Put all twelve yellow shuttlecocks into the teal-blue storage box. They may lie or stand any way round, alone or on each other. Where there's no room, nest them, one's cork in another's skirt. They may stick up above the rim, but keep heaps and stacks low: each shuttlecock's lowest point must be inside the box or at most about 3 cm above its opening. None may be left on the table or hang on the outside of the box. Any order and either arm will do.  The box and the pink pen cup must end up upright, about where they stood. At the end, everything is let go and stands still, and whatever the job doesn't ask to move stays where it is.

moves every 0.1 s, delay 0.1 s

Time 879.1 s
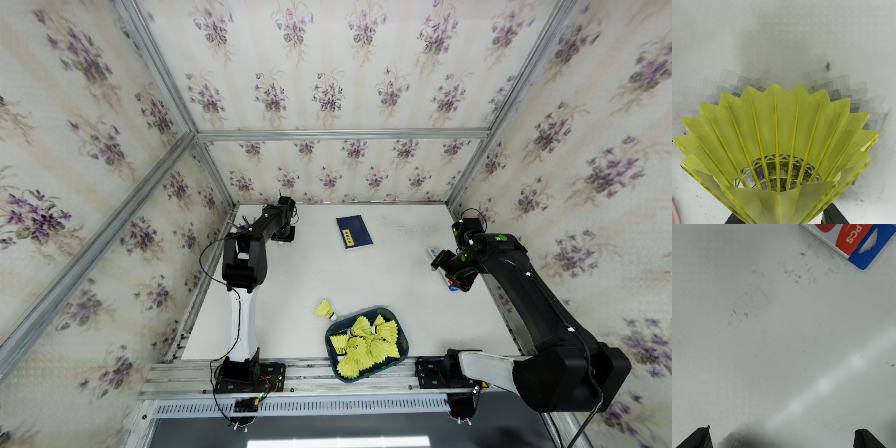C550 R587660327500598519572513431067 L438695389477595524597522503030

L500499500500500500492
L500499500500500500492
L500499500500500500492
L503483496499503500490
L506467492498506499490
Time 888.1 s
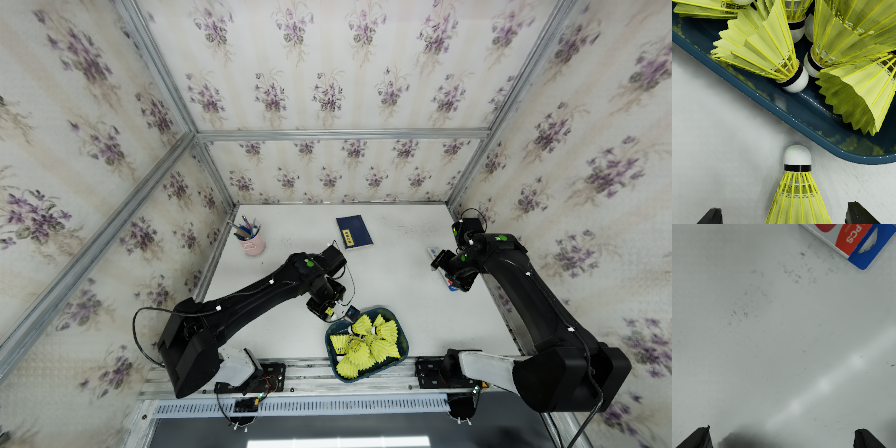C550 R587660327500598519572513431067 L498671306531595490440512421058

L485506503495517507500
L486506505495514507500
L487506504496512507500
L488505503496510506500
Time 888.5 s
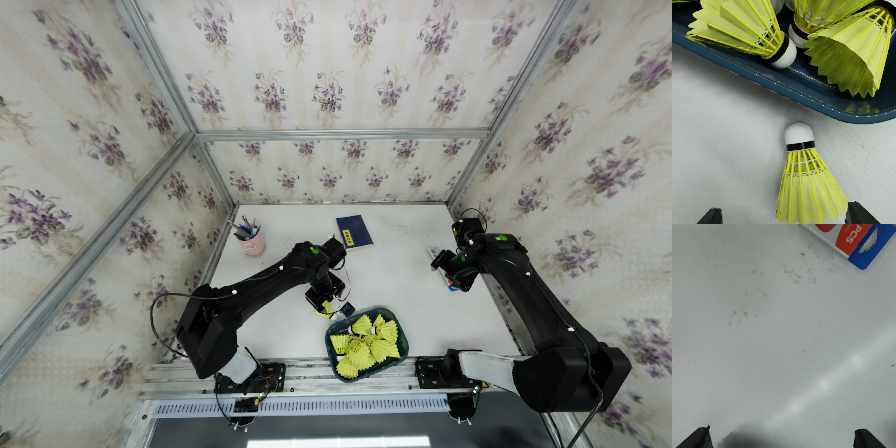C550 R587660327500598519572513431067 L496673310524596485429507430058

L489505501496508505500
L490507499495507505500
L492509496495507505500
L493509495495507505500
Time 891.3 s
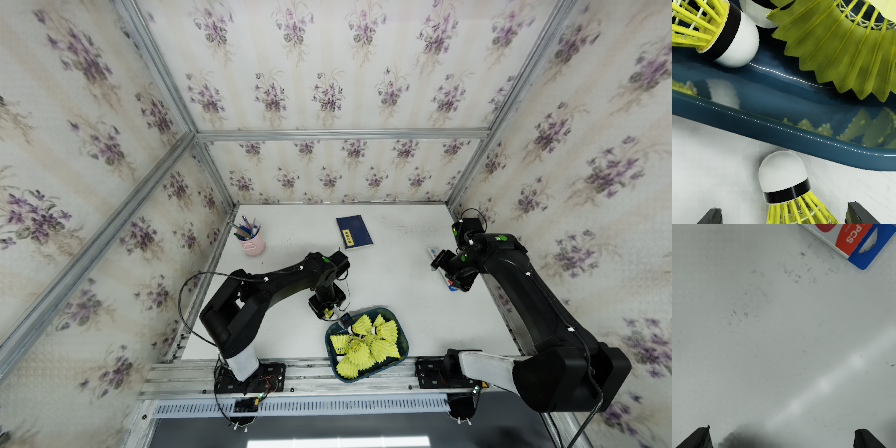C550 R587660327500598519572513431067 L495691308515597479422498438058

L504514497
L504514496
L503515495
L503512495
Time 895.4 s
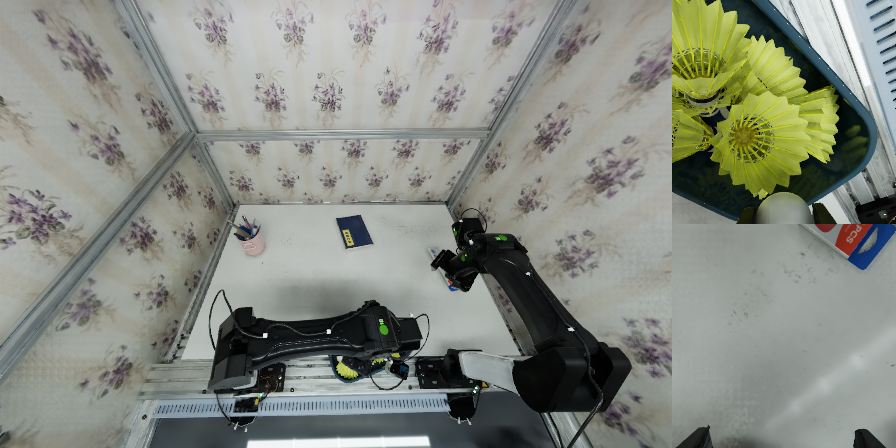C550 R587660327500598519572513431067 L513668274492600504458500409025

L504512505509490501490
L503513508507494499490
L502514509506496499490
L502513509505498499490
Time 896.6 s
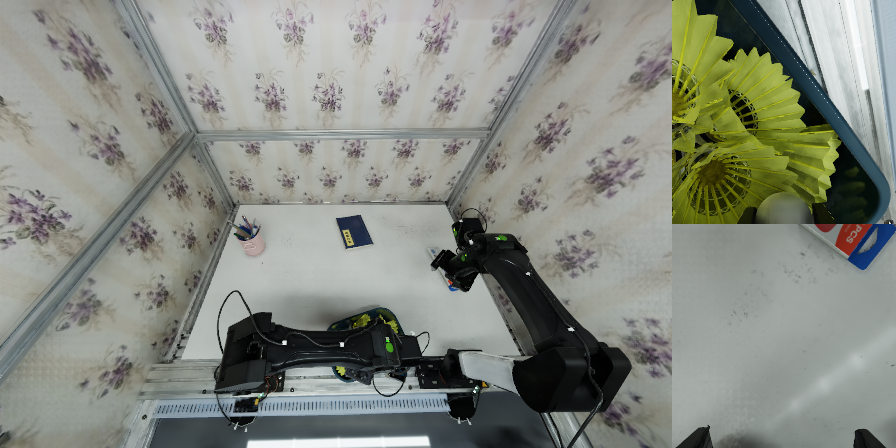C550 R587660327500598519572513431067 L513678272488599507467503406025

L504500508505500498490
L504500508505500498490
L504499508505500499490
L503499507504500499490
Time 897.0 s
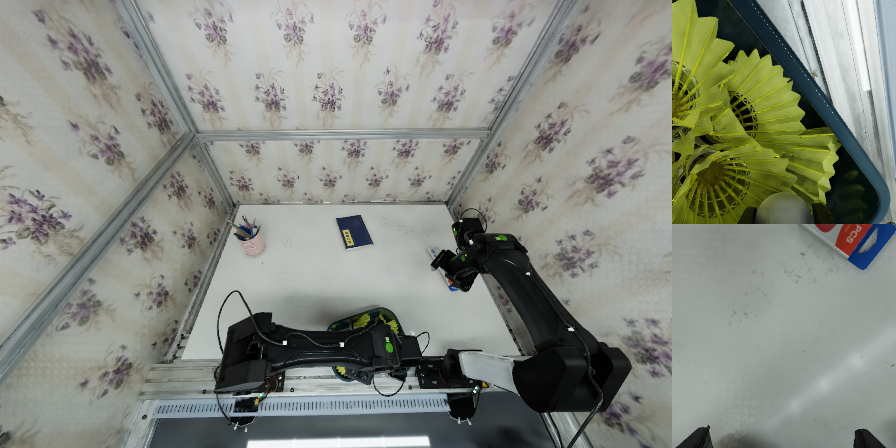C550 R587660327500598519572513431067 L513679273489599508467504406025

L503499506503500499490
L502500504
L501500502
hold
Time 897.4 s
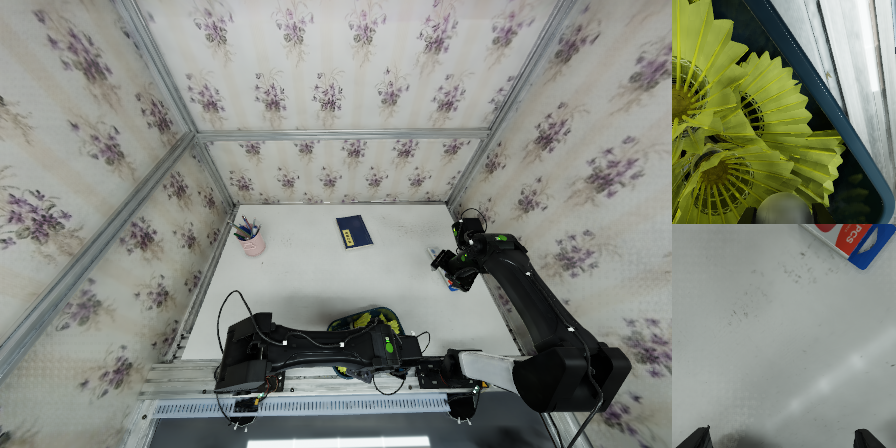C550 R587660327500598519572513431067 L514679274489599511467507406025

hold
hold
L500500500500500500520
L500500500500500500520
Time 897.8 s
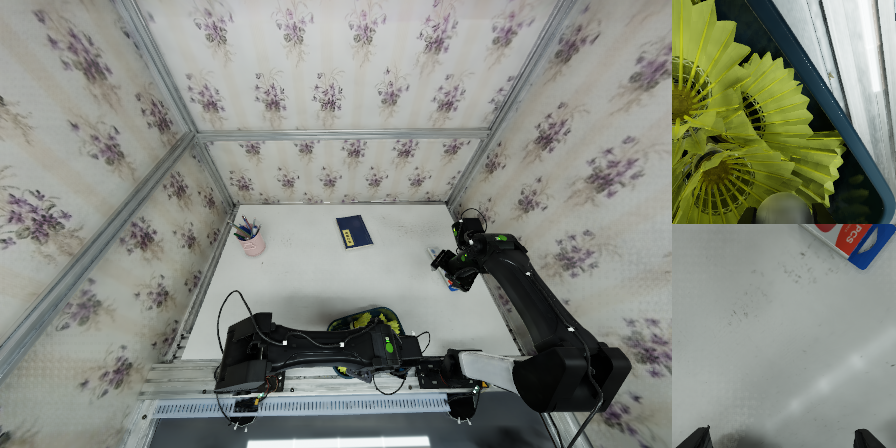C550 R587660327500598519572513431067 L514679274490599512467508406027

L500500499500500500514
hold
hold
hold
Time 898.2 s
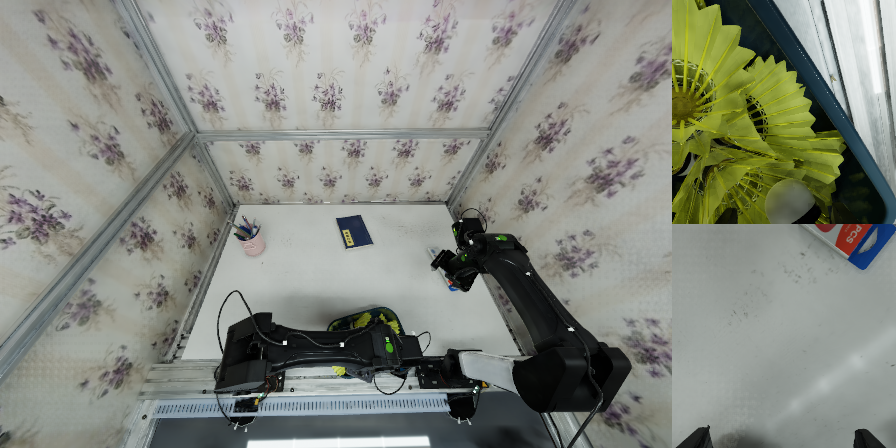C550 R587660327500598519572513431067 L514679274490599512467508406044

L499481498500497500500
L500463496500495499500
L499443496501489495524
L495433495502485492524
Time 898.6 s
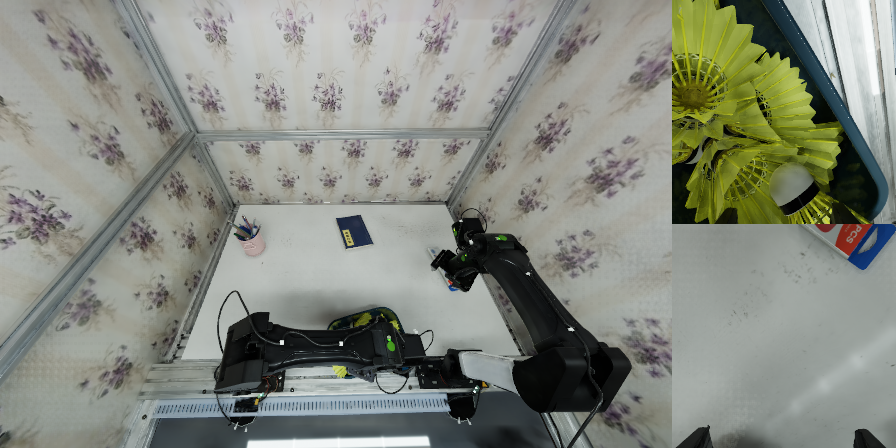C550 R587660327500598519572513431067 L516673274492599512470509405049

L480434498502483490513
L470434502502482487500
L459447507502483489500
L457460511502484491500
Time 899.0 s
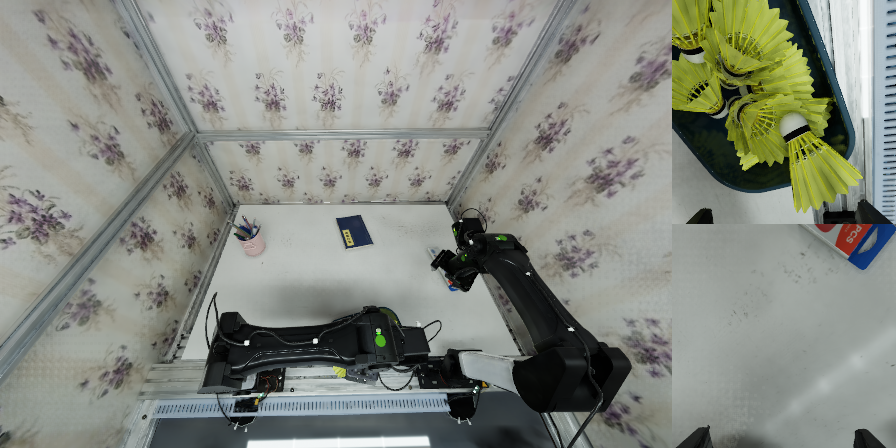C550 R587660327500598519572513431067 L513655274501599513486513402068

L455481516502484495500
L453496518501485498500
L455504520500485501500
L459504523500486502500
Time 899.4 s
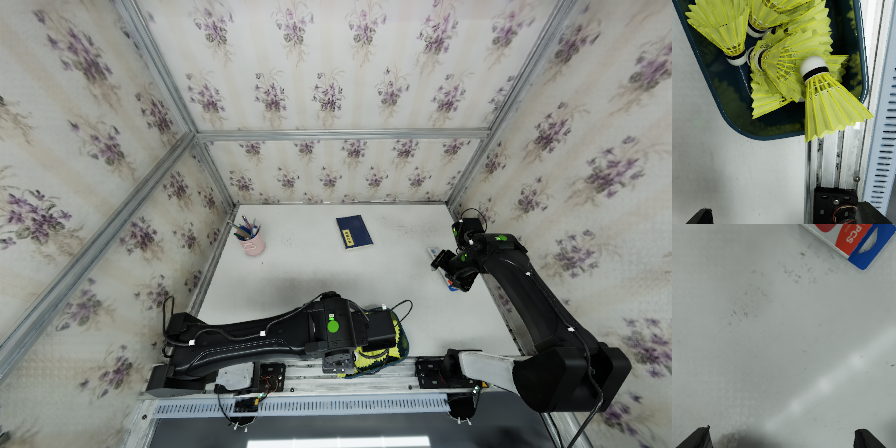C550 R587660327500598519572513431067 L499649278504599515503515401068

L463504526500486500500
L465506527500487499500
L468505529500489496500
L473504530501491493500
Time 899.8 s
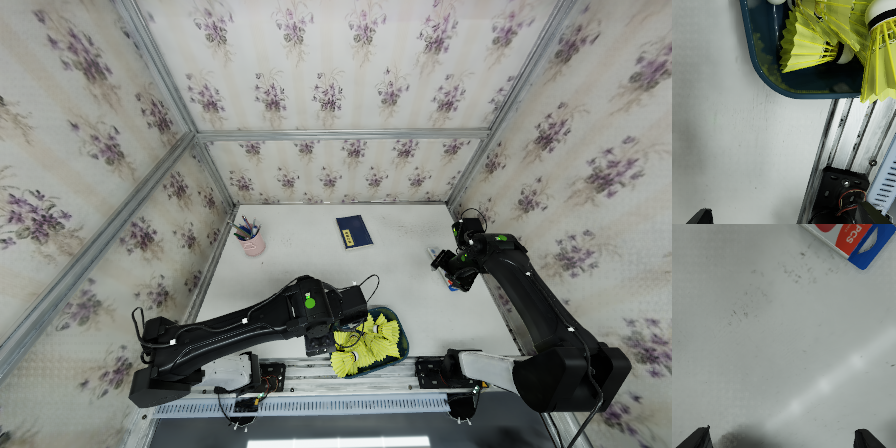C550 R587660327500598519572513431067 L486653288498599514521514403068

L478505532501492492500
L481505533501493491500
L484505534501493491500
L486505535502493491500
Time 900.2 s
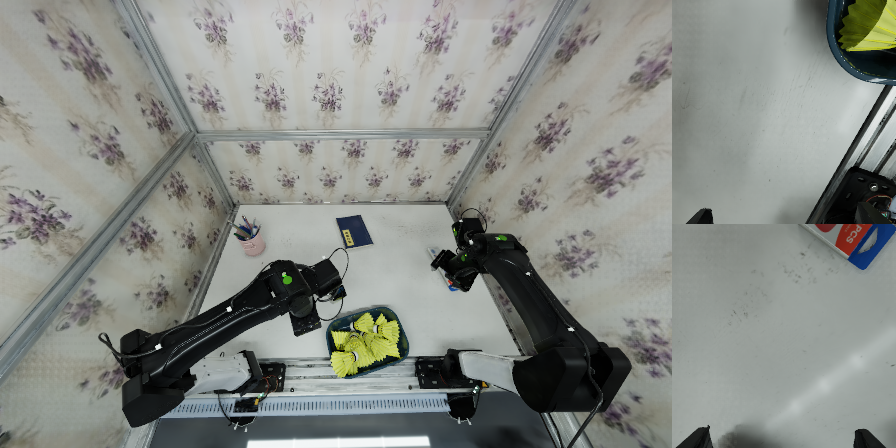C550 R587660327500598519572513431067 L476655299499599515537514408068

L488505535502494490500
L491504533502495491500
L496502526502498492500
L500502522502500493500
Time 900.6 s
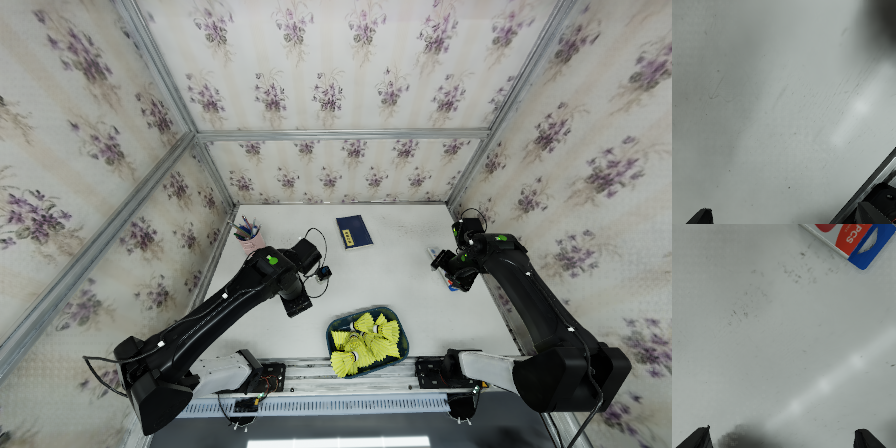C550 R587660327500598519572513431067 L469658310502599515549512414068

L501502519502500493500
L500502518501499494500
L501502515501499494500
L502501512501500495500
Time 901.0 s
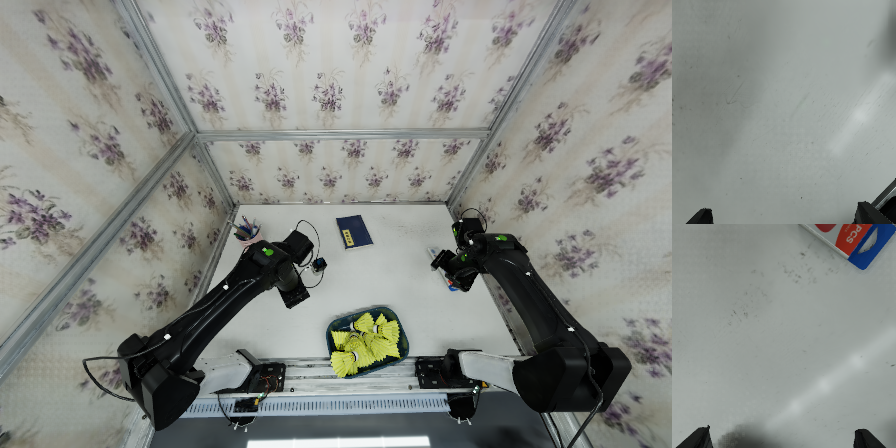C550 R587660327500598519572513431067 L467659316504599515553511416068

L503500511501500495500
L503499508501501495500
L503499508501500496500
L503499509502500495500
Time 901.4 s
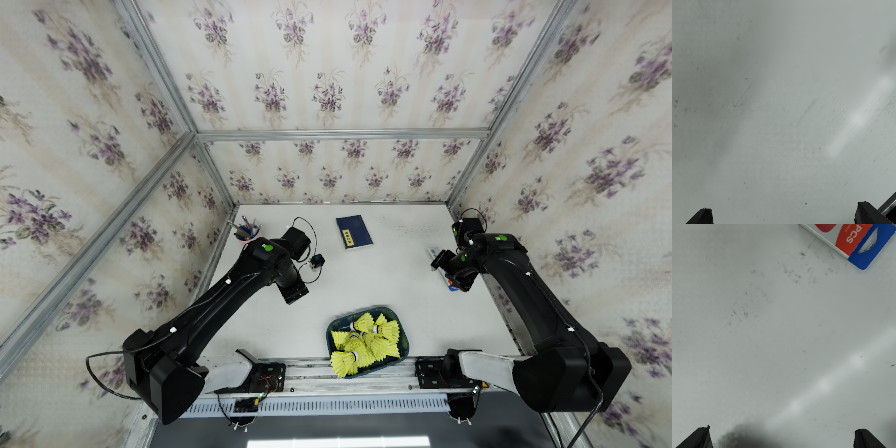C550 R587660327500598519572513431067 L466660319505599515555510417068

L503499510502500495500
L503499508502500496500
L504498505501501496500
L505498503501502497500
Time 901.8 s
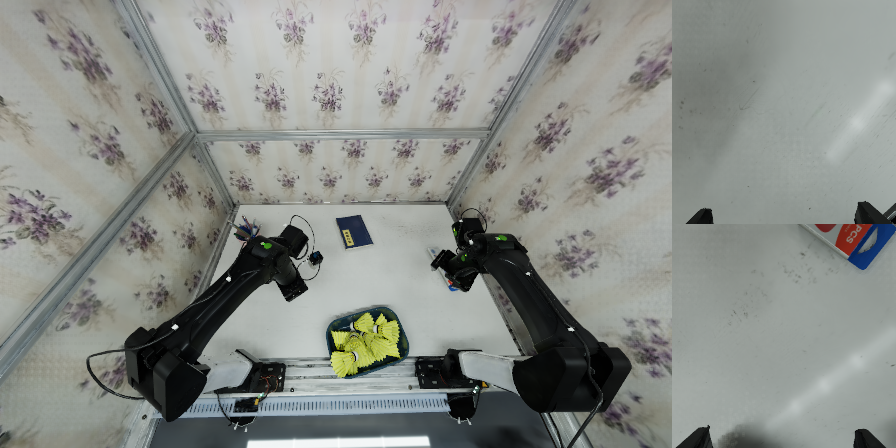C550 R587660327500598519572513431067 L466661321506599516557509418068

L505497502501502497500
L504497502501502497500
L504497502502502497500
L504497502502502497500
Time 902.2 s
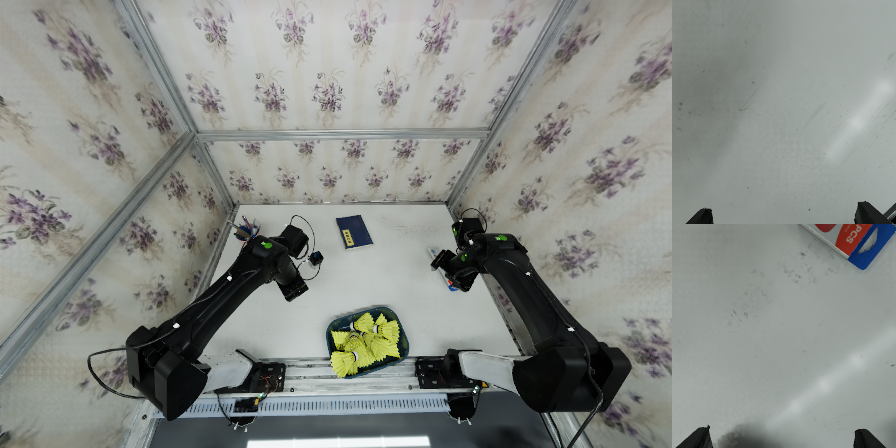C550 R587660327500598519572513431067 L466661321507599515556509418068

L503497502502501497500
L502497501
L500498500
L500498499
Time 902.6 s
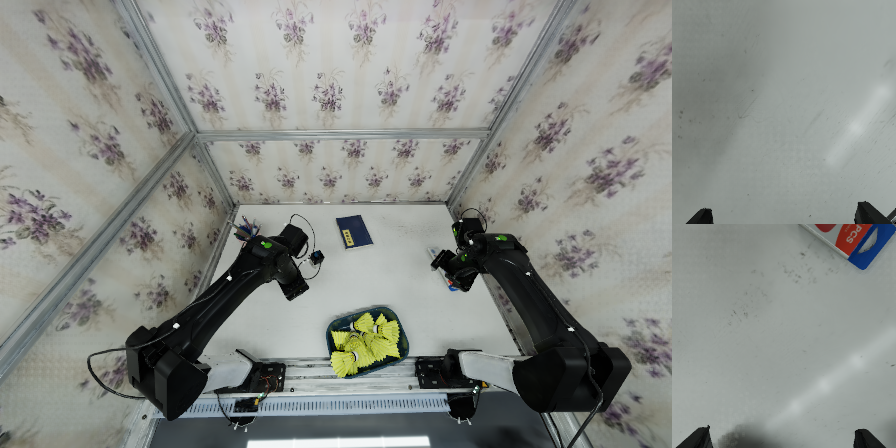C550 R587660327500598519572513431067 L467661321509598516556508417068

hold
hold
hold
hold
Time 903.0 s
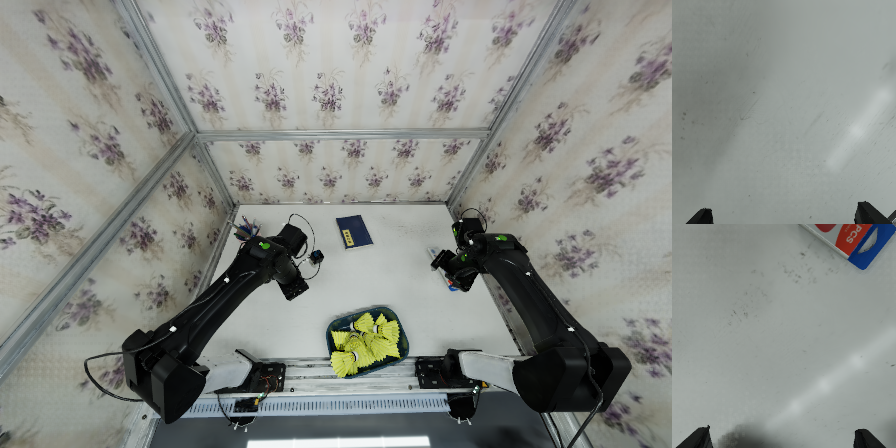C550 R587660327500598519572513431067 L467660321510598517556509417068

hold
hold
hold
hold
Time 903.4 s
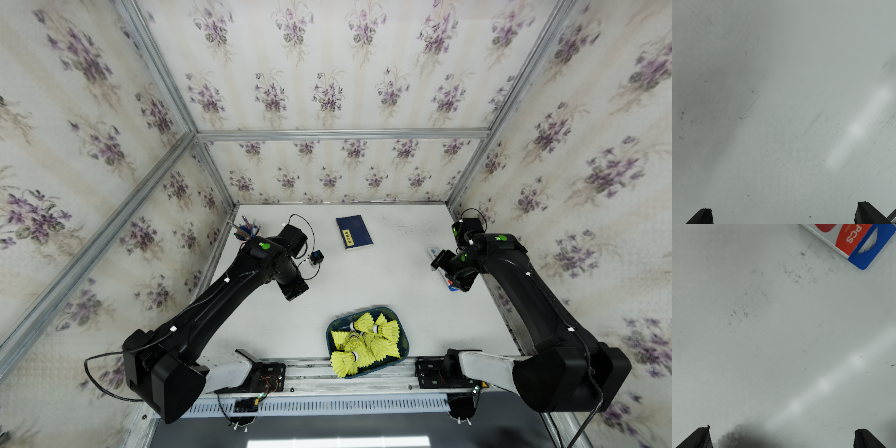C550 R587660327500598519572513431067 L467660321510598517556509417068

hold
hold
hold
hold
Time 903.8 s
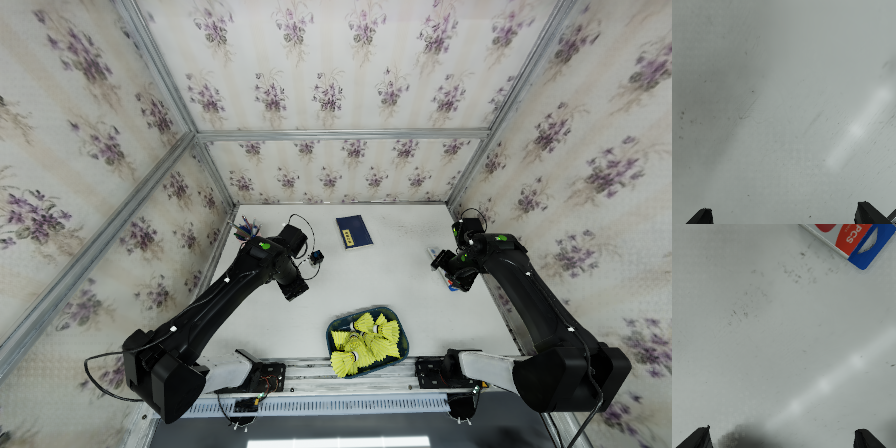C550 R587660327500598519572513431067 L467660321510598517556509417068

hold
hold
hold
hold
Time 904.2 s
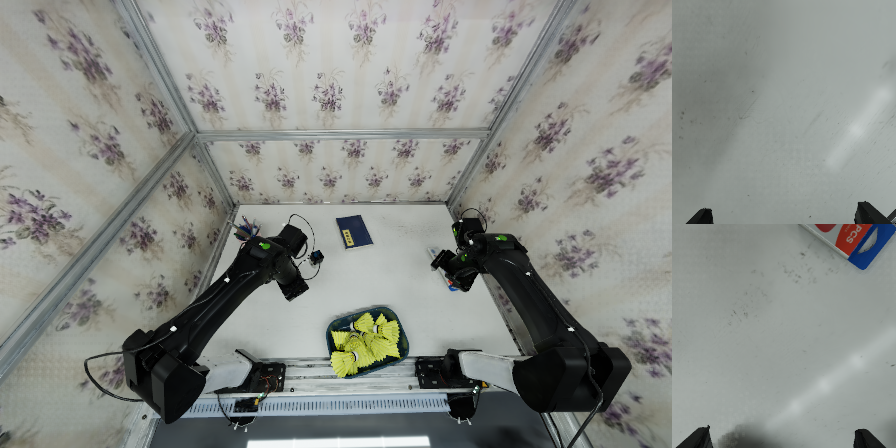C550 R587660327500598519572513431067 L467660321510598517556509417068

done
